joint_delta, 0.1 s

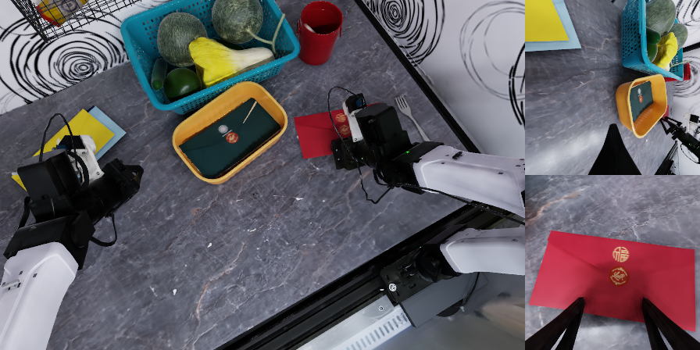R joints 3 84 25 3 7 11, 307 -314 17, 56 -10 -82, -18 -98 0, 76. L joints -14 105 68 -15 25 -31, 433 127 114, 45 -54 -71, -2 -80 60, 0. Camera 138 11 743, 26 -14 -96, -48 -88 0

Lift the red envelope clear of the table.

R501471453460483480501 L386485500540430460500
